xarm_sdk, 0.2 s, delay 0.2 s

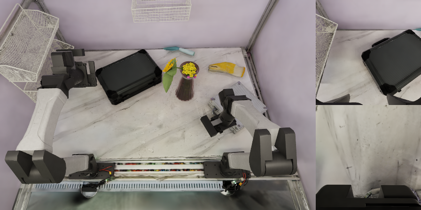R 205 -332 38, -1 2 -100, 92 39 0, 11. L 339 308 230, 74 2 -67, 2 -100 -1, 74. Camera -144 -16 887, 48 2 -88, -1 -100 -2
right.set_servo_cartesian([205.3, -331.6, 37.8, 180.0, -1.3, 113.3])
right.set_gripper_position(124)
left.set_servo_cartesian([339.3, 308.1, 230.3, -179.1, -47.9, 0.4])
left.set_gripper_position(850)

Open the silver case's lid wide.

right.set_servo_cartesian([197.0, -322.8, 42.1, 187.4, -20.0, 104.2])
right.set_gripper_position(67)
left.set_servo_cartesian([339.2, 308.1, 230.0, -179.1, -47.9, 0.4])
